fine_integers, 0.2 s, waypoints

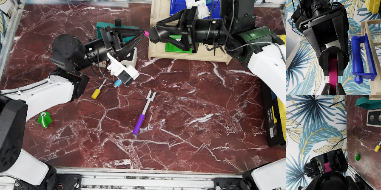R 362 -27 307, 25 92 -31, -9 -29 -95, 32. L 354 32 299, 34 -92 20, 22 -13 -97, 10. Camera -49 19 822, 41 0 -91, 2 -100 1
36224,-2659,30712,-18692,2598,-1696,3236,35400,3228,29875,-1627,17592,-20961,1009

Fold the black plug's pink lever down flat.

36985,-2779,31728,-17885,4132,-3623,0,35335,3641,30309,-2985,16287,-20058,0
